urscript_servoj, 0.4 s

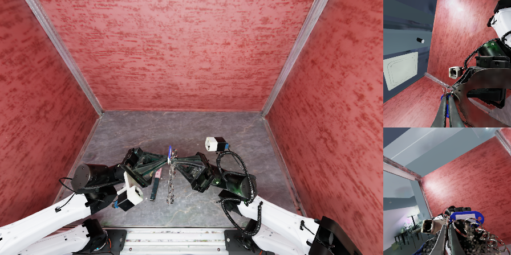R joints 47 64 30 77 -32 56, 140 -26 415, 5 82 56, 89 22 -40, 2. L joints -46 59 37 55 35 52, 145 11 420, 7 -90 43, -27 -43 -86, 2. Camera -53 -61 798, 64 -1 -77, 0 -100 1
servoj([0.8126, 1.1188, 0.5204, 1.3494, -0.5606, 0.9794]) # right
rq_move(249) # right
servoj([-0.8006, 1.0224, 0.6379, 0.9553, 0.6049, 0.9048]) # left
rq_move(249) # left

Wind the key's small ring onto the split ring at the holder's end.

servoj([0.8092, 1.1193, 0.5220, 1.3507, -0.6147, 1.0178]) # right
rq_move(255) # right
servoj([-0.8038, 1.0441, 0.6636, 0.9709, 0.6638, 0.8763]) # left
rq_move(255) # left
